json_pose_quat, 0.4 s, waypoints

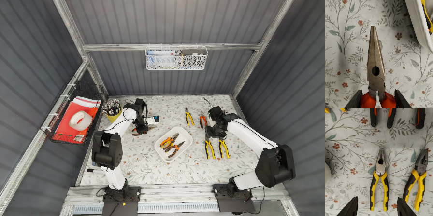R 293 -236 113, 18 -1 -98, 0 -100 1, 51. L 346 190 113, 6 -18 -98, -96 -26 -1, 40. Camera -89 76 884, 62 -1 -78, -2 -100 -1
{"right": {"position": [0.293, -0.236, 0.113], "rotation": [0.005, 0.996, -0.001, 0.088], "gripper": 0.051}, "left": {"position": [0.346, 0.190, 0.113], "rotation": [0.054, 0.791, -0.604, 0.077], "gripper": 0.040}}

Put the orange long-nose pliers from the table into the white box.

{"right": {"rotation": [0.005, 0.996, -0.002, 0.088], "gripper": 0.052}, "left": {"position": [0.283, 0.046, 0.113], "rotation": [0.007, 0.879, -0.469, 0.086], "gripper": 0.000}}
